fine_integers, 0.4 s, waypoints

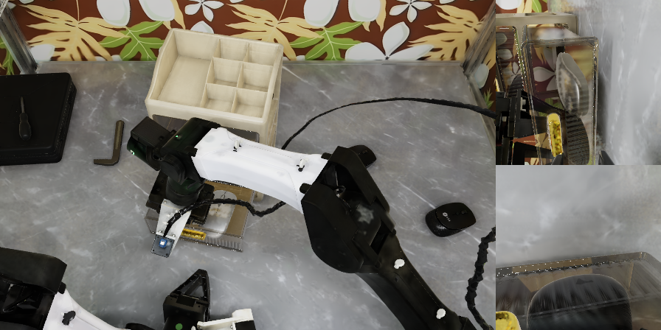R 273 137 48, 7 21 -97, 23 95 23, 62. L 139 84 56, 94 -23 -25, -24 7 -97, 21. Camera -125 4 779, 57 0 -82, 0 -100 0
27297,13671,4808,3637,30541,3448,6208,13874,8416,5587,-12321,15981,-12240,2118

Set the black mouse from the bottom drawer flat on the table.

28247,12220,3818,3210,29735,1115,6188,13876,8431,5576,-12342,15973,-12247,2096
